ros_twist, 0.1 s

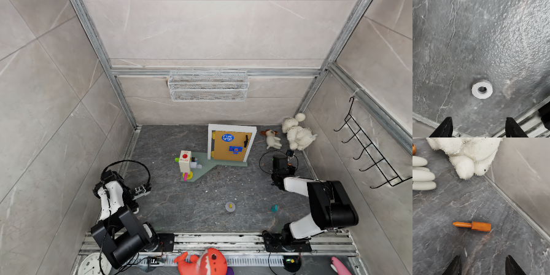R 354 -398 85, 60 -65 -48, -62 -75 24, 44. L 145 420 72, 1 1 -100, -80 -60 -1, 51. Camera -120 63 901, 64 0 -77, 0 -100 0

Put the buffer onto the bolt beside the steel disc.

right_twist: {linear: {x: -0.003, y: -0.003, z: -0.005}, angular: {x: -0.02, y: 0.11, z: 0.09}}
right_gripper: {position: 0.044}
left_twist: {linear: {x: -0.010, y: 0.003, z: -0.019}, angular: {x: 0.01, y: 0.00, z: 0.04}}
left_gripper: {position: 0.050}
